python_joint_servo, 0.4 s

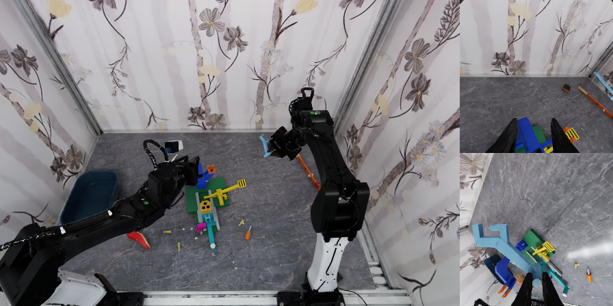R joints 3 112 113 -71 -26 48, 436 -210 226, 27 45 -85, -57 -64 -52, 9. L joints -40 82 50 18 -22 -21, 380 63 255, 92 -31 -23, -26 -94 24, 33. Camera -128 -65 903, 64 0 -77, 0 -100 0
right.servo_j([0.048, 1.949, 1.965, -1.238, -0.454, 0.830])
right.gripper.move(0.009)
left.servo_j([-0.701, 1.430, 0.865, 0.310, -0.381, -0.361])
left.gripper.move(0.033)

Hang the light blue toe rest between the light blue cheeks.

right.servo_j([0.081, 1.802, 1.849, -1.097, -0.662, 1.032])
right.gripper.move(0.000)
left.servo_j([-0.806, 1.483, 0.850, 0.533, -0.566, -0.558])
left.gripper.move(0.032)
